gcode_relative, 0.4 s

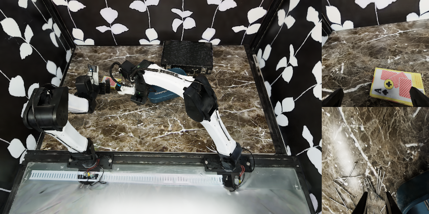R 271 98 81, 4 18 -98, 97 -23 0, 21. L 403 324 81, 92 4 -40, -1 -99 -12, 95. Camera -193 -35 842, 50 3 -87, 3 -100 -2

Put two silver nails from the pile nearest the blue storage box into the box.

T1 G91 G1 X2.7 Y-4.6 Z-40.9 A-6.0 B2.8 C-4.5 S21.8
